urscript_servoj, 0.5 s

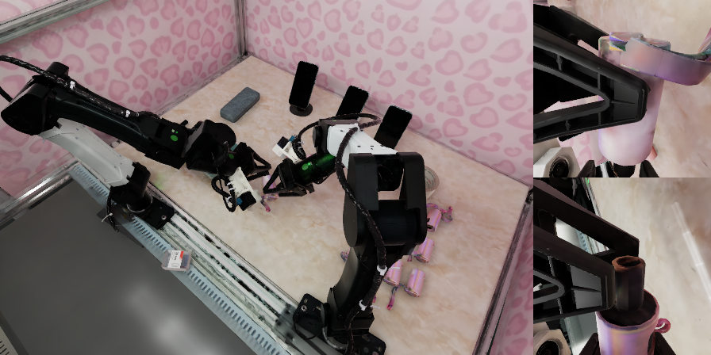R joints 35 103 73 -66 -52 -17, 176 -24 118, -50 61 -61, 51 -36 -78, 31. L joints -62 67 33 -2 -17 84, 209 25 134, 63 -54 -56, -36 44 -82, 28. Camera -169 -224 733, 49 31 -81, 53 -84 0
servoj([0.6080, 1.8025, 1.2667, -1.1453, -0.9065, -0.3043]) # right
rq_move(169) # right
servoj([-1.0760, 1.1667, 0.5769, -0.0356, -0.3037, 1.4735]) # left
rq_move(177) # left

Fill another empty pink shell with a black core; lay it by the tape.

servoj([0.4783, 1.5504, 1.0871, -1.0150, -0.8372, -0.3278]) # right
rq_move(255) # right
servoj([-0.9182, 0.9712, 0.6389, -0.4320, -0.2476, 1.5275]) # left
rq_move(174) # left
